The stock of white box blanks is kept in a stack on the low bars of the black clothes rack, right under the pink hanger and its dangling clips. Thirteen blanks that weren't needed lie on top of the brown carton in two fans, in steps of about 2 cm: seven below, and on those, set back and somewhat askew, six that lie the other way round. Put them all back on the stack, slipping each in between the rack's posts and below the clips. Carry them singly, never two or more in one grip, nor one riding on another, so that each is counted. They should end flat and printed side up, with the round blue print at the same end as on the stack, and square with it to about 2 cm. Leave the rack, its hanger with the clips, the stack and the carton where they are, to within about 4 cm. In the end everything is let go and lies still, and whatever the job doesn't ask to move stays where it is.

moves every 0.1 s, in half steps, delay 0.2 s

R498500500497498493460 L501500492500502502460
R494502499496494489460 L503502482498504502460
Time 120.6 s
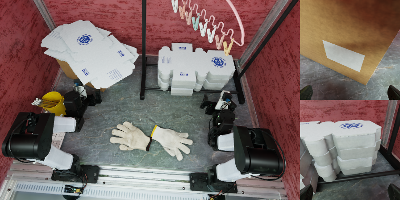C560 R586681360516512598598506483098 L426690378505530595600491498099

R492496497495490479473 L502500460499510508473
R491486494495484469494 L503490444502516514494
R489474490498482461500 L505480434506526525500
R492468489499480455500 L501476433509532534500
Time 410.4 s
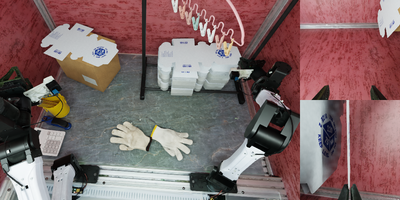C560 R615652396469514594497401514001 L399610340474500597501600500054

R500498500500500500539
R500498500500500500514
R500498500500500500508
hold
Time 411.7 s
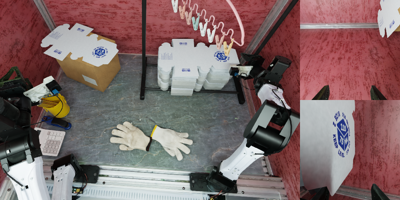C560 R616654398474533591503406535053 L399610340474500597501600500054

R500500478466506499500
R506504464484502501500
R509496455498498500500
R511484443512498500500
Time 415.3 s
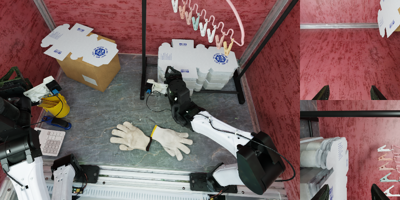C560 R523648373490517598501401517053 L399610340474500597501600500054

R431492513513512508500
R429494513513512508500
R429494515513512508500
R427500513513512508500
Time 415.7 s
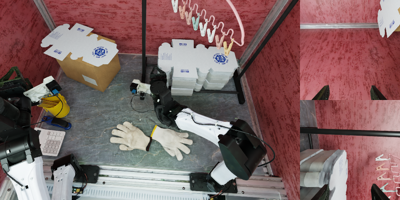C560 R509649374492513599501401513053 L399610340474500597501600500054

R427506511511512508500
R429506511509512506500
R428508509509512506500
R428508509509512506500
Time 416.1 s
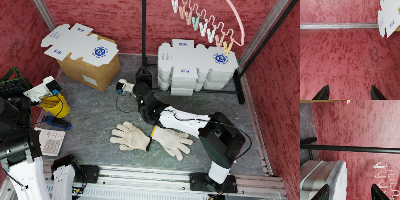C560 R495651375494510599501401510053 L399610340474500597501600500054

R430512507510512504500
R430516507508512501500
R430520505508512499500
R428520505506512499500
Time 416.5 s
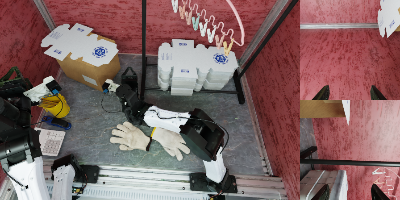C560 R481653376497507600502400507053 L399610340474500597501600500054

R427524502507512497500
R424528504505512497500
R426532504503512494500
R436536510501510494500
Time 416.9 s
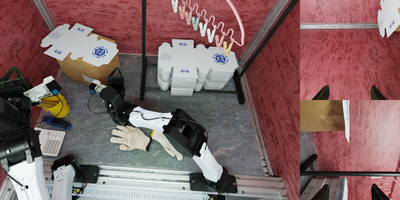C560 R467654376500502600504400502053 L399610340474500597501600500054

R447536514501508494500
R464534523499504492500
R477532531499502492500
R490528547497502493500
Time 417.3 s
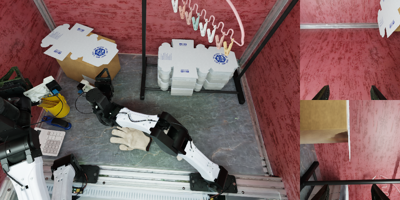C560 R456656378503500600504400500053 L399610340474500597501600500054

R497524558
R504524553
R510524554
R507526548499500496500
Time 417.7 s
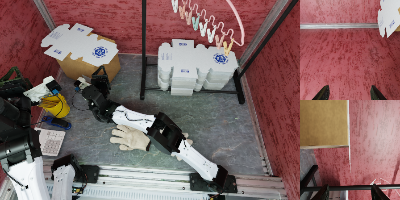C560 R454655383504500600504400500053 L399610340474500597501600500054

R500524540
R498526536
R501524533
R502524527
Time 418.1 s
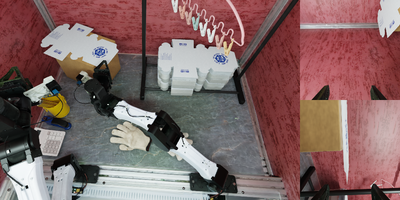C560 R455654388505499600504400499053 L399610340474500597501600500054

R501514520
R501504516498500498500
R500506514
R500514514
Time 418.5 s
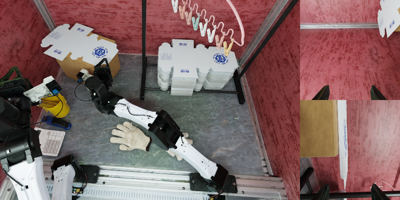C560 R455653390505499600504400499053 L399610340474500597501600500054

R500528512
R500536514497500493500
R500536514497500495500
R500534512
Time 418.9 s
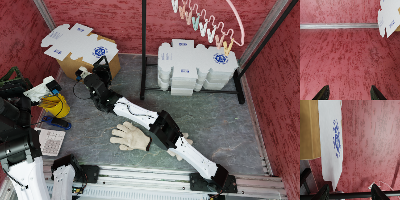C560 R455650390505499600505400499053 L399610340474500597501600500054

R502528511
R503514509
R501504504
hold
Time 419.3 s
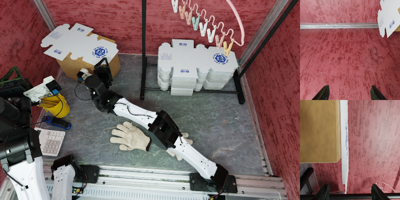C560 R455654392505500600503400500053 L399610340474500597501600500054

hold
hold
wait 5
R498502498500500500460
R498500498500500500460
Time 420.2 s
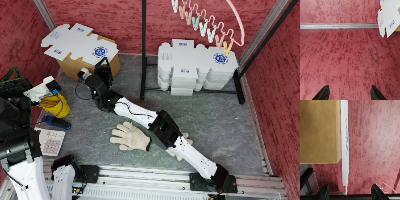C560 R455654392505500600503400500053 L399610340474500597501600500054

R500500500500500500464
R500500500500500500485
hold
hold
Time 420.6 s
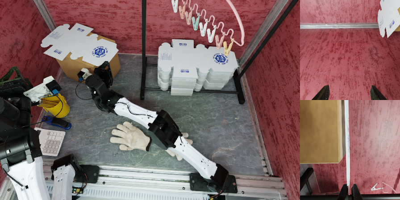C560 R455655392505500600503400500001 L399610340474500597501600500054

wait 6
R500494500
R500488500498500498499
R501464496500500500499
R501440492502500502499
R503418482505500507499
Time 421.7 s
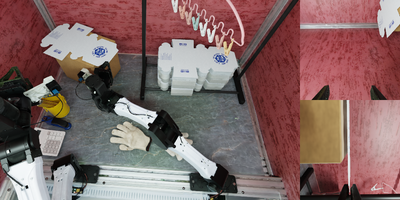C560 R455655392505501600502400501001 L399610340474500597501600500054

R506408475508498511499
R512416463507496509499
R517406454508494511499
R531390448512492516499
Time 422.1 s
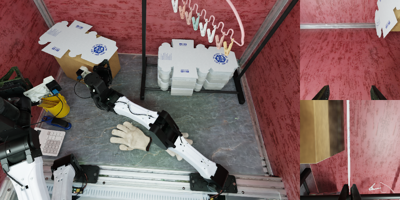C560 R455653391504501600501400501001 L399610340474500597501600500054

R539382446513490518499
R549394447513488518499
R555402450513488518499
R561412451511486518499
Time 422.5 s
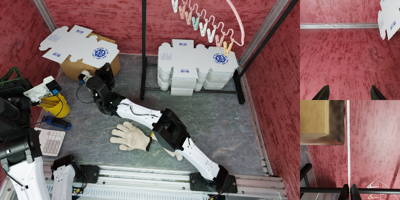C560 R460649385501502600500400502001 L399610340474500597501600500054

R564418454511484518499
R572422455512482516499
R574422455511482518499
R579426460511484518499
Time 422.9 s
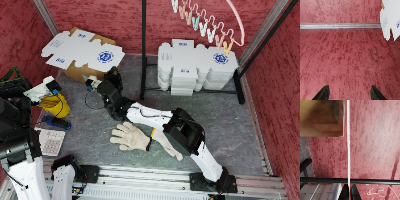C560 R469648377494503600499400503001 L399610340474500597501600500054

R583428465511484518499
R582432467512484516499
R580436466510484516499
R578440466510484514499
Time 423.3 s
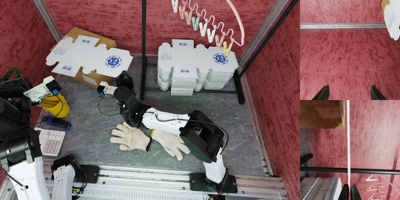C560 R482648372486503599499400503001 L399610340474500597501600500054

R578442466510482514499
R578446466510482512499
R576450466508482511499
R574450465508482511499
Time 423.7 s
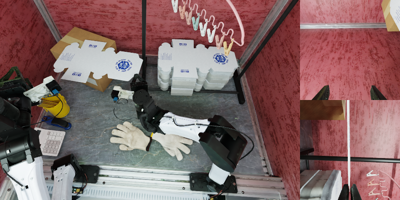C560 R495648367480504598500400504001 L399610340474500597501600500054

R574454465509482509499
R574458465509482509499
R574460465507480509499
R572462465507480507499
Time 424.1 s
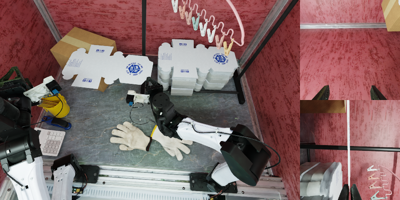C560 R508648363473505596500400505001 L399610340474500597501600500054

R570464467507480507499
R568474466505480505499
R568482466502480502499
R566486466500480500499
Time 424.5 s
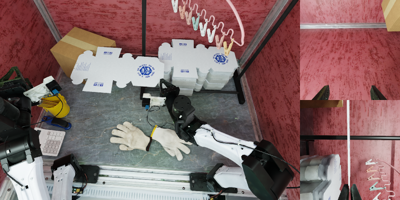C560 R521645360467502594502400503001 L399610340474500597501600500054

R566484466502478500499
R564486466502478500499
R564492468500478498499
R564490468502478498499
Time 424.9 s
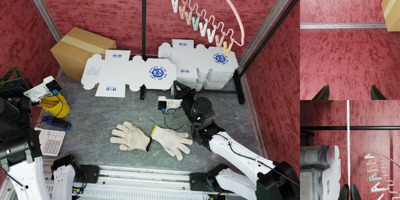C560 R536645357463502593503400503001 L399610340474500597501600500054

R566488470502478498499
R559490471502480498499
R557490475503480496499
R556490479503482496499
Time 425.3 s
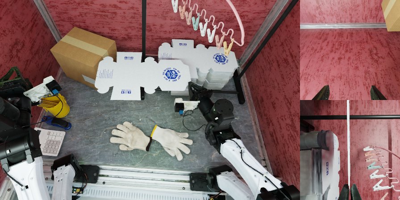C560 R551644355460501592503400503001 L399610340474500597501600500054

R559490483505484497499
R560488489505486497499
R559486495505486495499
R562482504505488495499
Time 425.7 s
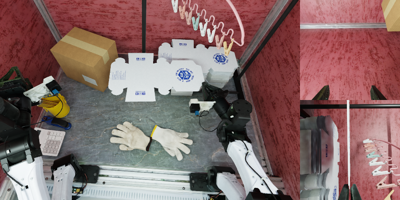C560 R564645355459502591503400504001 L399610340474500597501600500054

R563470510509490493499
R563460514513492492499
R564462520513494492499
R565464525511496492499
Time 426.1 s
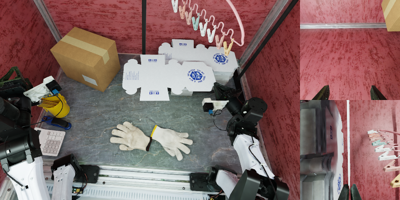C560 R578647358459505591504400507001 L399610340474500597501600500054

R566466529509496491499
R565468535508498491499
R567470539507500493499
R564474541505502493499
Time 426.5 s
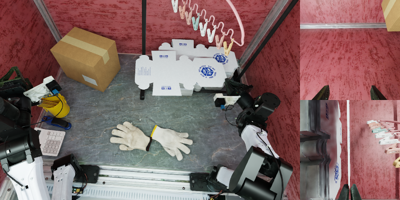C560 R590647363460504592504400506001 L399610340474500597501600500054

R564478545505502493499
R563478549505504493499
R560482554503504492499
R560484556501504492499
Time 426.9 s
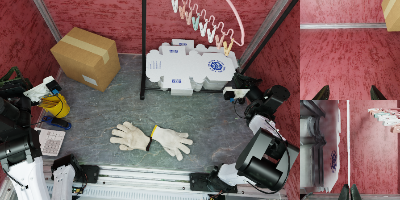C560 R601647372462505592503400506001 L399610340474500597501600500054

R553486561501504492499
R548492564497504493499
R533494544496504497499
R524498542494504497499
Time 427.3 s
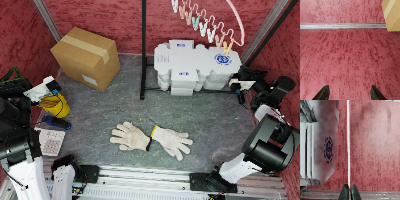C560 R610647382463505593501400506001 L399610340474500597501600500054

R516498541494504497499
R517498545495504495499
R511500542495504495499
R507502533494502497499
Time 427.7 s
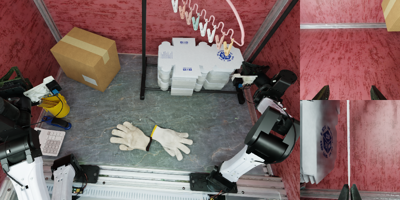C560 R614648388464507593500400508001 L399610340474500597501600500054

R506500527494502497499
R504498525494502497499
R503494519497502495499
R501496516497502495499
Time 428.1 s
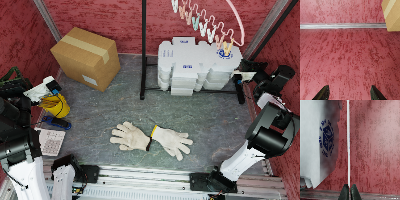C560 R615650393464510593499401510001 L399610340474500597501600500054

R501498516495502495499
R501500518495502495499
R501498516495502495499
R500494512
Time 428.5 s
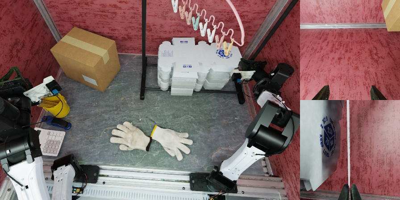C560 R615651395464512593498401512001 L399610340474500597501600500054

R501492506
R499488504
R499488504
R499488504
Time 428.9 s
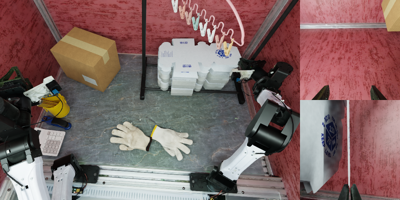C560 R615652396464513592497401513001 L399610340474500597501600500054

R499488504
R500490502
R498492500
R500492498
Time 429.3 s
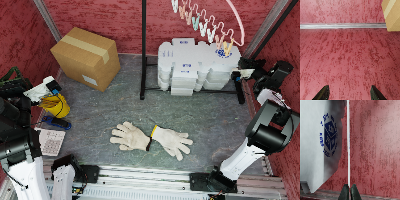C560 R615651396465514592497401514001 L399610340474500597501600500054

R498492498
R498492498
R498492498
R498492500
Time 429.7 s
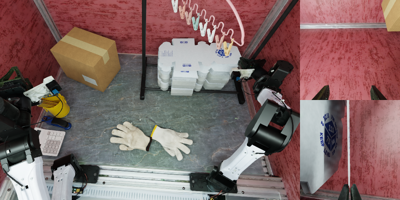C560 R615651396465515592497401515001 L399610340474500597501600500054

R498492500
R498494500
R498492498
R500492498
R500494498
R500494498
R500494500
R500494498
R500494498
R500494498
R500496500
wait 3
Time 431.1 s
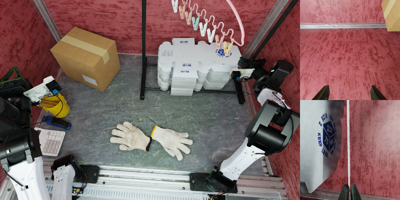C560 R615651396465514593496401514001 L399610340474500597501600500054

R500500500502500500540
R500500500502500500540
R500500500500500500539
R500502500500500502514
R500502500500500502508
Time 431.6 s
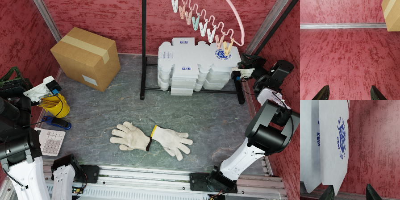C560 R615650396465514593496401513045 L399610340474500597501600500054

hold
hold
R500504500
R502518500483506505500
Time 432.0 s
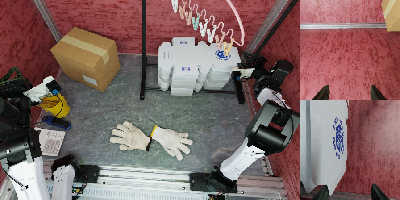C560 R615650396465513593496401513053 L399610340474500597501600500054

R502532500466510509500
R502540500453514513500
R498536498448516510500
R497528491446516506500
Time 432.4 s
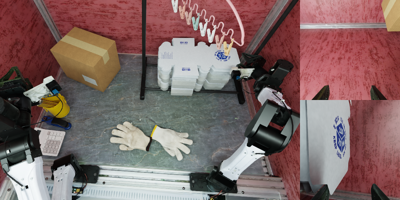C560 R616653397468522592501403523053 L399610340474500597501600500054

R496520487445516501500
R498508486452512498500
R498500486460508498500
R502502476476504498500
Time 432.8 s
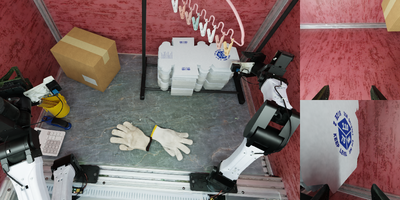C560 R616651398475540588504409542053 L399610340474500597501600500054

R505508468490502498500
R508510451502500500500
R510494437510500500500
R512480449514498498500
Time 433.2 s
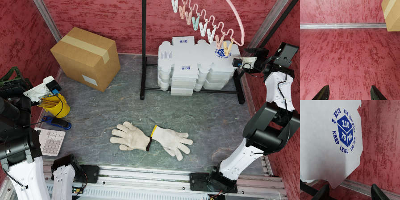C560 R616649395478546586504412548053 L399610340474500597501600500054

R509462457518496499500
R500462460518496499500
R499472457514496502500
R501472458512498502500
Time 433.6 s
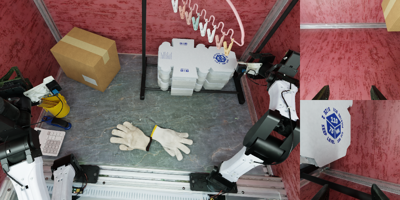C560 R619644387481539590503409541053 L399610340474500597501600500054

R499472469510498502500
R496480475508498503500
R494492485
R496502489
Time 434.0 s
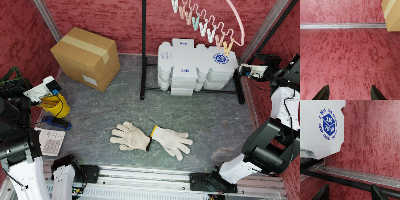C560 R619638382482534593503406535053 L399610340474500597501600500054

R497510493
R497512493497498506500
R497512493
R497512493
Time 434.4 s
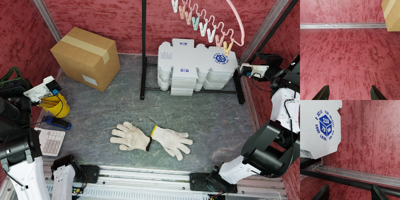C560 R619637381482532593503406534053 L399610340474500597501600500054

R499510494
R499506496
hold
hold
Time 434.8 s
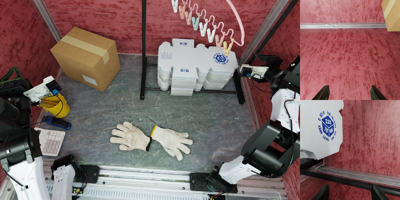C560 R619638380481533593505406534053 L399610340474500597501600500054

hold
hold
hold
hold
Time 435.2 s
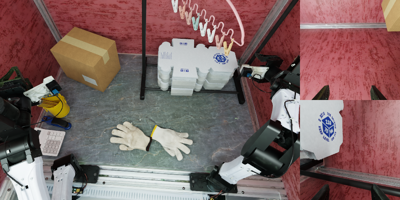C560 R619638380481533593505406534053 L399610340474500597501600500054

hold
hold
hold
hold
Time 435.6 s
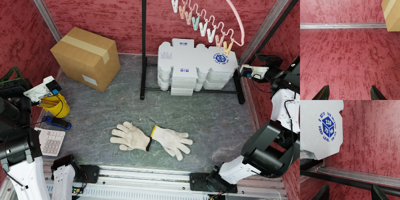C560 R619639380481533593505406534053 L399610340474500597501600500054

hold
hold
hold
hold
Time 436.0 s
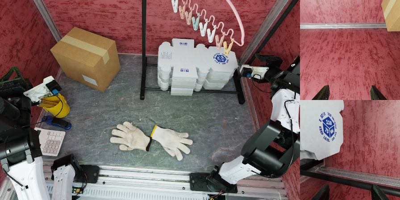C560 R619639380481533592505406535053 L399610340474500597501600500054

hold
hold
hold
hold
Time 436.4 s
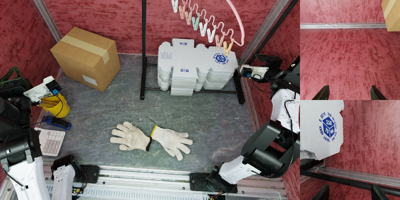C560 R619639380481533592505406535053 L399610340474500597501600500054

done
